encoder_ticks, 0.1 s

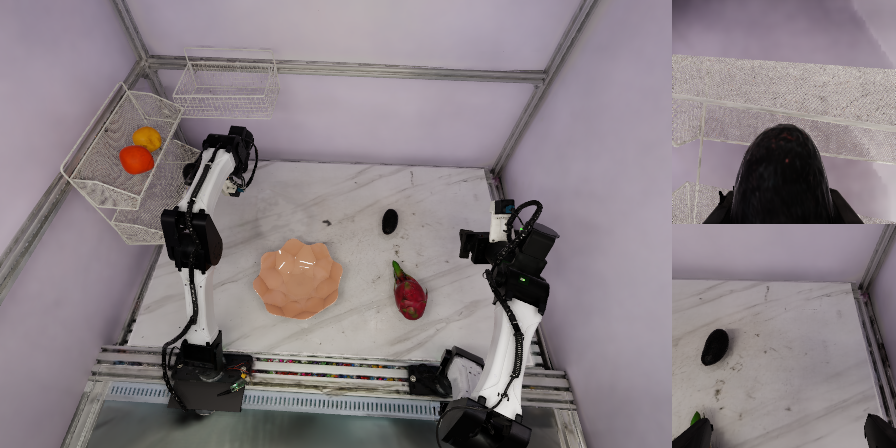R joints -24 50 55 -39 -24 -15, 286 -349 273, 85 7 -51, 8 -100 0, 88. L joints -5 125 125 -78 -60 97, 459 415 234, 15 86 -49, -99 12 -10, 47. Camera -182 -20 975, 56 2 -83, 5 -100 1
1773,2618,2672,1609,1775,1876,88,1993,3473,3468,1162,1366,3149,47

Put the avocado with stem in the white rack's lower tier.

1773,2618,2672,1609,1775,1876,89,2065,3443,3419,1315,1403,3294,42
